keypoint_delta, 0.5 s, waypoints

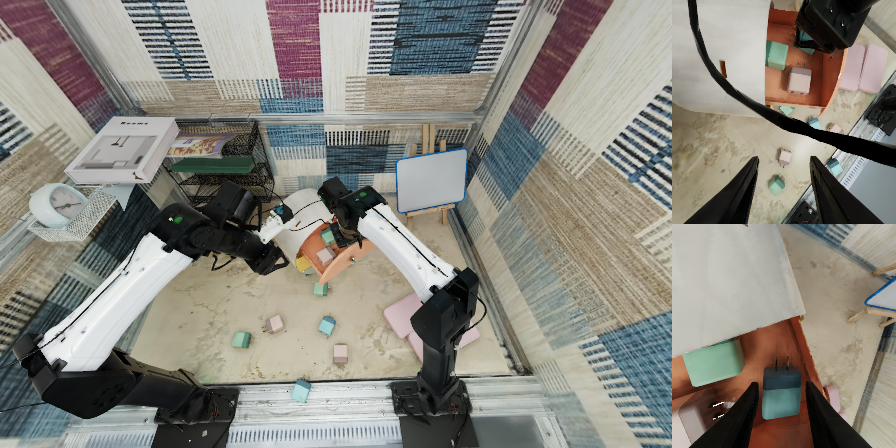R 41 582 426, 7 91 41, 93 -21 31, 50. L -148 516 316, 42 86 27, 67 -9 -74, 51. Camera 800, -1 78 63, 100 1 0

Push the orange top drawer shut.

R524448434431455538422482547 L500500500497501504503500497
